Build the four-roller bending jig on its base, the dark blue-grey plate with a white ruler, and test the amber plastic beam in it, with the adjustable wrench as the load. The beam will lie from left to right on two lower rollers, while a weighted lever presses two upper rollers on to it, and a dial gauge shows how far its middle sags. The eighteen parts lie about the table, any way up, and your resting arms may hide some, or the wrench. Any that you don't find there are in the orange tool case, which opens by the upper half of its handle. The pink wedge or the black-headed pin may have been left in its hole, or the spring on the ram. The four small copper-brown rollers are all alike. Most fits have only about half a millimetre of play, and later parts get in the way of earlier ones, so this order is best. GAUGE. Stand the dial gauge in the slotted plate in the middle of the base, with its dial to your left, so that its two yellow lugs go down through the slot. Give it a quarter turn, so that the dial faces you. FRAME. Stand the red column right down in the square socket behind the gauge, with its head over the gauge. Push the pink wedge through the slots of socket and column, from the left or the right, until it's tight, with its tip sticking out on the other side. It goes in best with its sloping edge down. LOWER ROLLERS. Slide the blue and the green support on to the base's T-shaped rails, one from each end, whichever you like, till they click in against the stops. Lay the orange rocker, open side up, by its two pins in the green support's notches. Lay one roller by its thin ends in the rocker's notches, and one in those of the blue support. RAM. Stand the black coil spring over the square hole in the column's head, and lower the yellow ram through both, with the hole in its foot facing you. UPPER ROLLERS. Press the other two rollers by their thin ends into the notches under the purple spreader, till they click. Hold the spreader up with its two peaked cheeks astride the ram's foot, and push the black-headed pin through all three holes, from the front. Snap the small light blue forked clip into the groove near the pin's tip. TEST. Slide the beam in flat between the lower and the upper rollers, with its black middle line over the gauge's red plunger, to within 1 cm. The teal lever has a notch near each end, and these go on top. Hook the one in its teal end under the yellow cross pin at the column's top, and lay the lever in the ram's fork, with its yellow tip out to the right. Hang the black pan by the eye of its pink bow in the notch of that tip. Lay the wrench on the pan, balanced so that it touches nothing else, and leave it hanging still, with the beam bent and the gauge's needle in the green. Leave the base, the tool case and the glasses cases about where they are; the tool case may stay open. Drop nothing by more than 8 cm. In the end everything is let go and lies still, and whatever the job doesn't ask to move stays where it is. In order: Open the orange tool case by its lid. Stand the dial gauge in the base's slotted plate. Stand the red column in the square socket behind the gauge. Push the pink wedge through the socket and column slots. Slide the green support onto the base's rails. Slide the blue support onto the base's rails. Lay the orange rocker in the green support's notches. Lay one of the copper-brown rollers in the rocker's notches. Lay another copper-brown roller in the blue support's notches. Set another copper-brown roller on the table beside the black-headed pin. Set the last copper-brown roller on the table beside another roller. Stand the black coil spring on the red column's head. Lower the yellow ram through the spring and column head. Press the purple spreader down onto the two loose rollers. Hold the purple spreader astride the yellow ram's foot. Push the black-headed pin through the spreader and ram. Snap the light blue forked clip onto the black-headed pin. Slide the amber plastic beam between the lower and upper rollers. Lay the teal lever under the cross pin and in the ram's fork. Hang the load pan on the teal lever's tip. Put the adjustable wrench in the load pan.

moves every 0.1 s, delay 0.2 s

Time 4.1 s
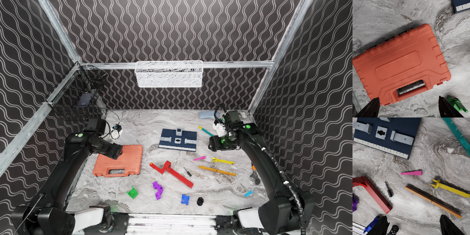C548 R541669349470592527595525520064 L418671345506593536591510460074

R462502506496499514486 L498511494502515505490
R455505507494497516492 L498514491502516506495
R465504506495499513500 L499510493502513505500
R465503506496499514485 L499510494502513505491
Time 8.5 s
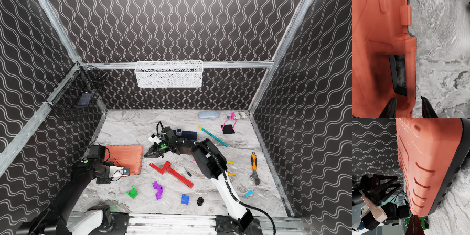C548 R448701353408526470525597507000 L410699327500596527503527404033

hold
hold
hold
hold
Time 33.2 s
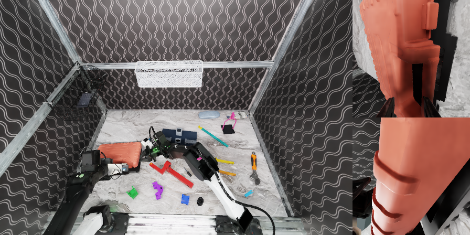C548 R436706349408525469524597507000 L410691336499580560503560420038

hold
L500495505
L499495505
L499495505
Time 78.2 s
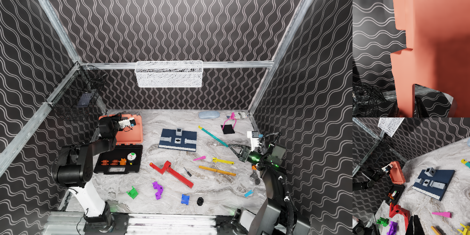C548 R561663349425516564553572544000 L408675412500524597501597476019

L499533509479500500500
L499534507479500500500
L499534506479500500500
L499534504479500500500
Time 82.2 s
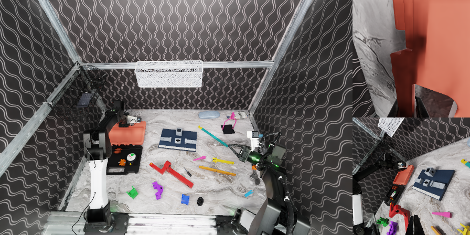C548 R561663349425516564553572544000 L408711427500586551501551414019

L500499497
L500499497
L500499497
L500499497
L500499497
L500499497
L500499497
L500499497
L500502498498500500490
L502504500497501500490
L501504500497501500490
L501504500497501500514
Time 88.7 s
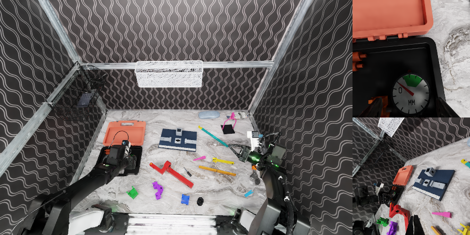C548 R561663349425516564553572544000 L428703350503578563600501494068

L498487504508496500500
L497486507508496500500
L496485509508496500500
L496484509508496500500
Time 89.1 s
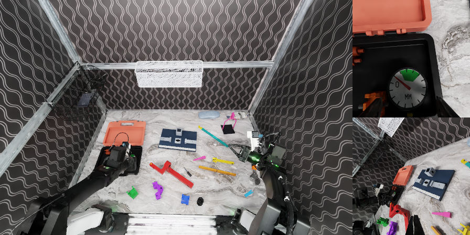C548 R561663349425516564553572544000 L429703349503578563600500495068

L496484509508497500500
L496484509507497501500
L496486508506497501500
L497491506504498501500
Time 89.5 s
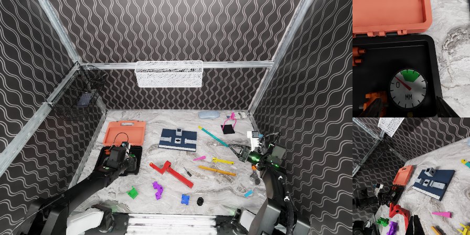C548 R561663349425516564553572544000 L428701350502575566600500496068

L499494504
L500495503
L501496502
L501498502
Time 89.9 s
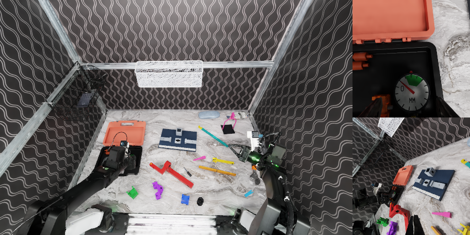C548 R561663349425516564553572544000 L427700351500573568600501498068

L501498502
L501498501
L501498501
L501498501
L501499501
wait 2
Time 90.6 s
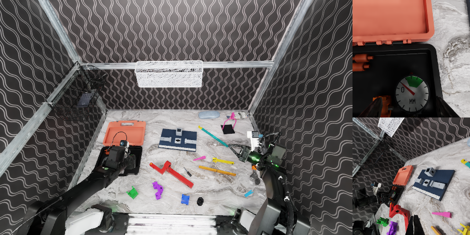C548 R561663349425516564553572544000 L427699351501573568600501498068

hold
L501503499498499499500
L502506498497498499500
L502509498496497499500
L502513497494496499500
L500512497495496500500
L498511499496497500500
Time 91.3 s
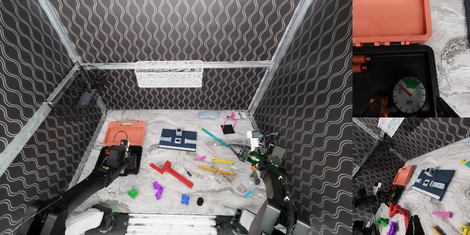C548 R561663349425516564553572544000 L429700351501574567600500499068

L497511501497498501500
L496511501
L497511503
L498510504
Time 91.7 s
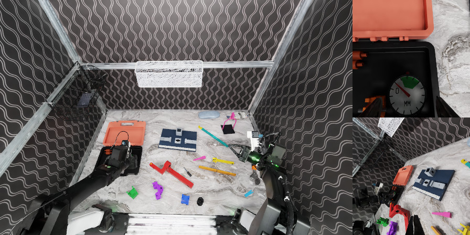C548 R561663349425516564553572544000 L429703351500576565600500500068

L498510503
L497511503
L497512502
L496512501
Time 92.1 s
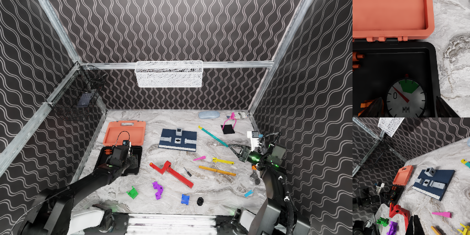C548 R561663349425516564553572544000 L430704353501575566600499500068

L496514500
L495515500
L495516499
L495517497
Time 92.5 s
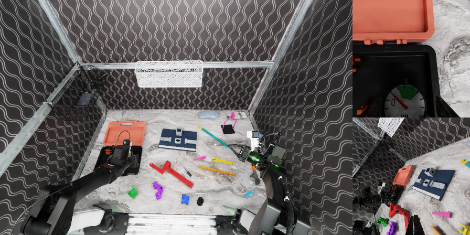C548 R561663349425516564553572544000 L430705355501575566600499500068

L495518495497499501500
L495517493496500501500
L495516492496500501500
L495514492496500501500
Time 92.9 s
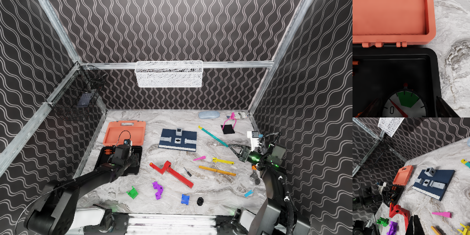C548 R561663349425516564553572544000 L430706356500575567600499501068

L496514491496500501500
L495515491496500501500
L495515491496500501500
L496513492496500501500
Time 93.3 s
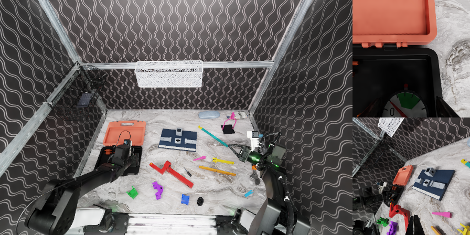C548 R561663349425516564553572544000 L430707356500574567600499501068

L498506495
hold
hold
hold
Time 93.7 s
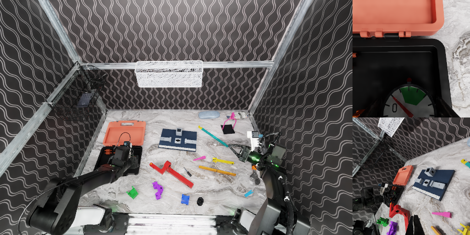C548 R561663349425516564553572544000 L428710354499577564600500501068

L500500499500500500460
L500500499500500500460
L500500500500500500460
L500500500500500500460
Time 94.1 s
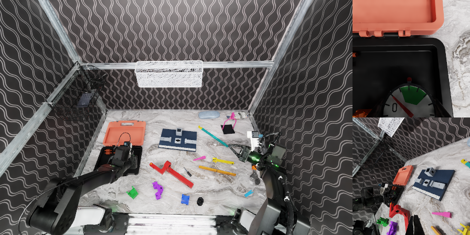C548 R561663349425516564553572544000 L428710354500577564600500501056

L500500500500500500460
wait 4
R492502499497498500514 L500498498499500501490
R484504498494496500507 L499497497498500501490
R471505498490492499519 L499489497
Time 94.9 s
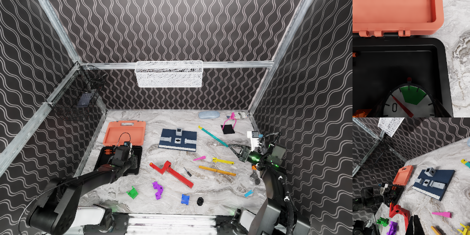C548 R560663349425516564553572544003 L428710354500577564600500501056

R462504498488488498512 L500482498497500501490
R467502500490490498510 L500480500
R466505500489490498518 L508471503501503500490
R464507500488489498518 L516465504504506499490
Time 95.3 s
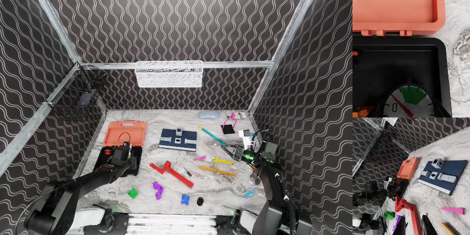C548 R548664348417522551547577544025 L428707353499579562600501501056

R463505501488489498510 L520462505506507499490
R464503501488489498519 L528460504508510498490
R464504500488489498518 L533460504510512497490
R462504500488488499510 L537458504512514496490
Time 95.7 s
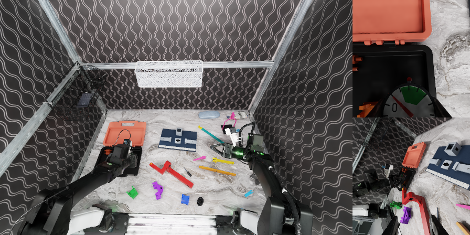C548 R537666348411527538543580543047 L432700352503576564600500495056

R474503500490493499500 L527465506510510497490
R478503500491494499513 L526466508511509497490
R478501500492494499513 L527467507511509497490
R471501501491491499507 L532464506512511496490
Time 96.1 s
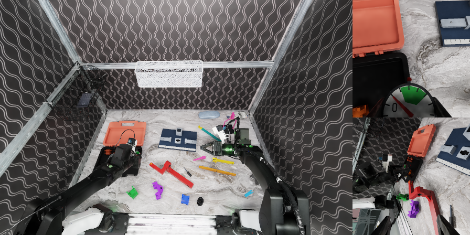C548 R526667347408531524538584540065 L441694351514572568598499482056

R469502500490490499500 L534459507514511495490
R471502500491491498500 L534457509515511494490
R472502499491491498500 L536456509515512494490
R473502498491492498500 L536456509516512493490
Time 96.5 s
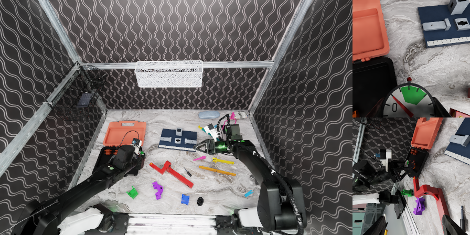C548 R517667347406532512534586538069 L448690349521569569596499472056

R472503498491491498500 L537455509516512493490
R473503498491491499500 L542453507517514492490
R472502499491491499500 L547451506518516491490
R476502499492492499500 L547452506518515491490
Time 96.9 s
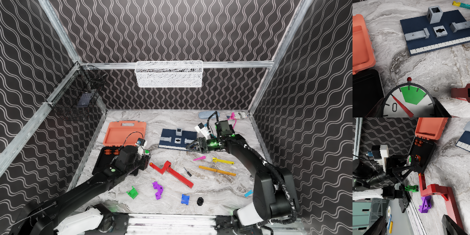C548 R508668347406534500531588536069 L457686348531563571592499460056

R481500499494494500500 L548452506519516491490
R486500499495495500500 L550453505519517491490
R490500499497497500500 L547457505517515491490
R493499500497498500500 L547458504517515491490
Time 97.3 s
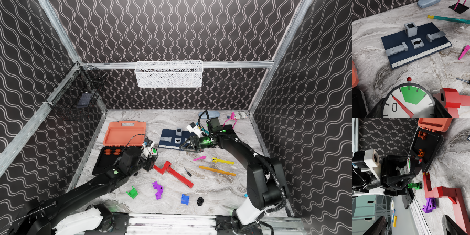C548 R501669347406534492530589533069 L470680346547553570583501444056

R495499499 L544459504516514490490
R496499500 L542460503516513490490
R497500500 L534462504514511491490
R496500500 L531464504513509491490
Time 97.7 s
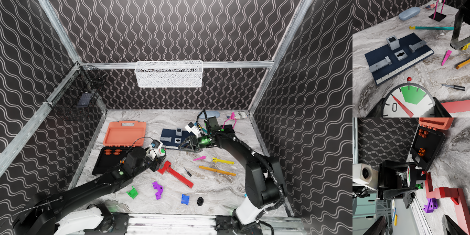C548 R500668347407534491530590533069 L480677345558546567575503434056

R496500500 L528466505512508491490
R497500500 L527468504511508492490
L525469504510507492490
L523469503510506492490
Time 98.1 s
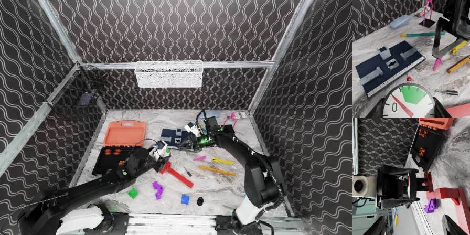C548 R499669347407534490530590532069 L485676344563543565570505429056

L522469504509505492490
L520471504508505493490
L520474504507505493490
L518475504507504493490
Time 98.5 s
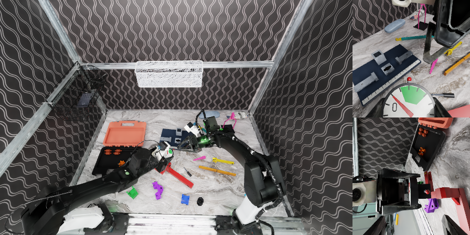C548 R499669347407535490530590532069 L487676344566541563567506426056

L516475503507503493490
L514473504507502493490
L513473504506502493490
L512474505506502494490
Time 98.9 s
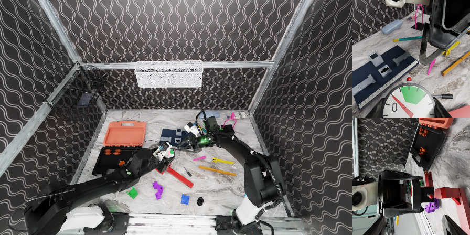C548 R499669347407534489529590532069 L489676344567540562566506425056

L512474505506502494490
L510476504506501494490
L507484502504501496490
L503494501
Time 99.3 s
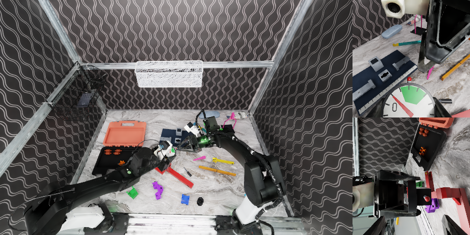C548 R499669347407534489529590532069 L491671345569535563565506425056

hold
hold
hold
hold
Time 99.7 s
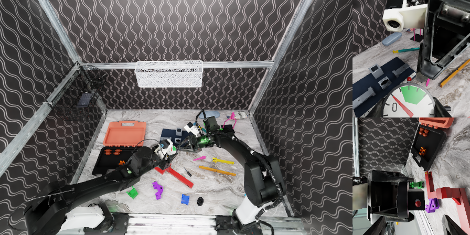C548 R499668347407534489529590531069 L492669345570533563565506424056

R498498501500501502500
R495497502500502504500
R495496502500503505500
R494499499499503505500
R493498498498504505500
R494494498500503505500
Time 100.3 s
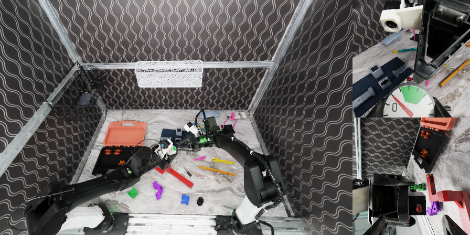C548 R498670348405531491527592528069 L492669345570533563565506424056

R494493498502502503500
R495493498504501502500
R495496497504501501500
R495498496503501501500
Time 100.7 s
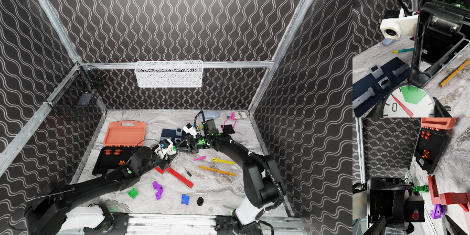C548 R495670348404528491525593526069 L492669345570533563565506424056

R494499496503502500500
R495499498503502500500
R495499499504502500500
R495500500504503500500
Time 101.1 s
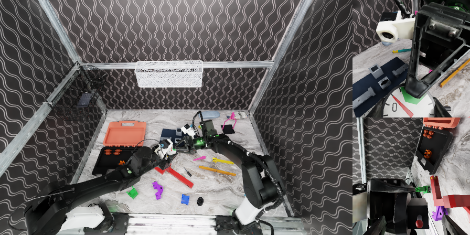C548 R493670347404527490524594525069 L492669345570533563565506424056

R496501500504503499500
R495503500504503499500
R495502500504503499500
R496503501504503499500
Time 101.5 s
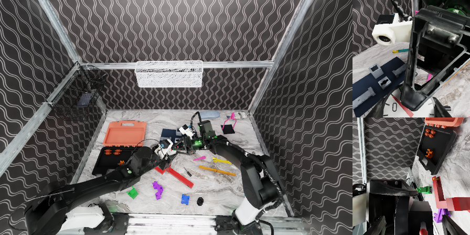C548 R491670346404526490523594526069 L492670345570533563565506424056

R496504500503503498500
R496504500503503498500
R497505500503503498500
R499505501503503498500
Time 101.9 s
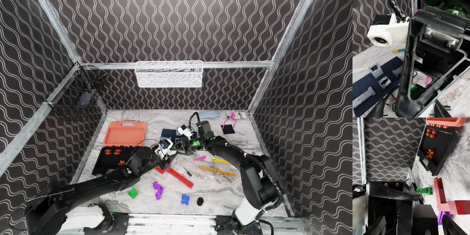C548 R489670346404527489523594526069 L492670345570533563565506424056

R501505502502503499500
R502504502502503499500
R502505502502503499500
R502505501502503498500
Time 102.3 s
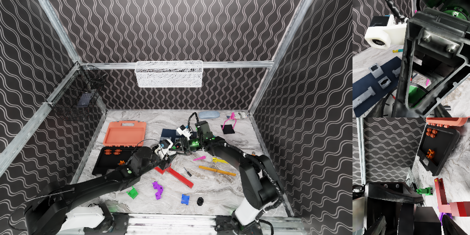C548 R488670346404527489523594527069 L492670345570533563565506424056

R502503502502503499500
R501499502502502499500
R501497501
R501495500
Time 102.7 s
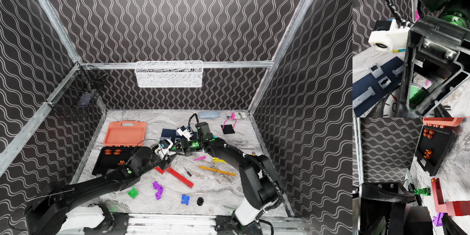C548 R489673346404528491525593526069 L492670345570533563565506424056

R500495500
R500497500
hold
hold
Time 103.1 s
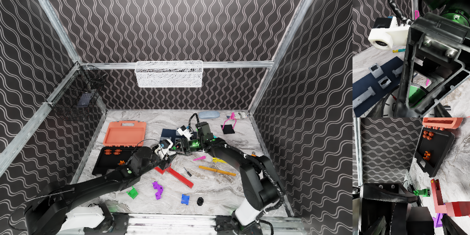C548 R489672346404528492525593527069 L492670345570533563565506424056

hold
R500500500500500500460
R500500500500500500460
R500500500500500500460
R500499500500499501462
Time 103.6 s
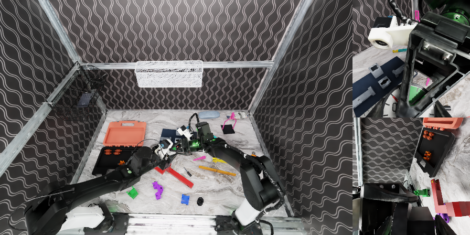C548 R489672346404529493526593527040 L492670345570533563565506424056

R500499500500499501462
R500499500500499500462
hold
hold
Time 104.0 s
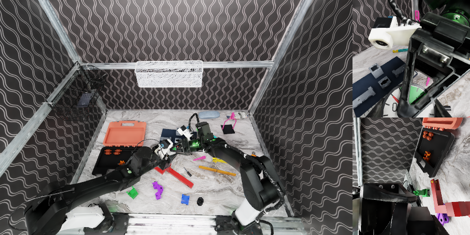C548 R489672346404529493526593527040 L492670345570533563565506424056

hold
hold
hold
hold
hold
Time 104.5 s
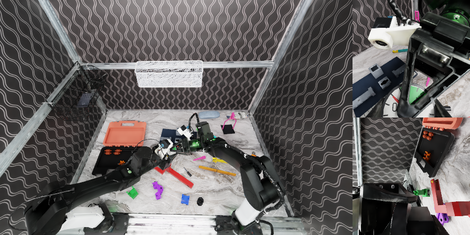C548 R489671346405529493526593528040 L492669345570533563565506424056

hold
L499501499500500500515
L499501499500500500515
L499501499500500500514
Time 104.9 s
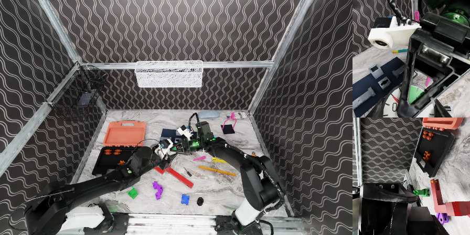C548 R489671346405529492526593528039 L492669345570533563565506424056

hold
hold
hold
L497502497499500501500
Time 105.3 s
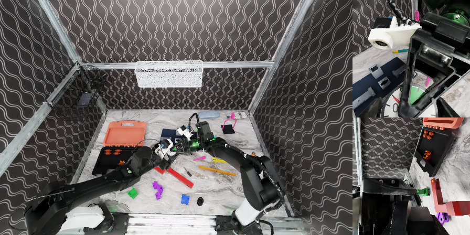C548 R489672346405529492526593527039 L492669345570533563565506424069

L494502495
L489501490
L484500486498500502500
L481502483497500503500
L481503483497500503500
L484508485496500504500
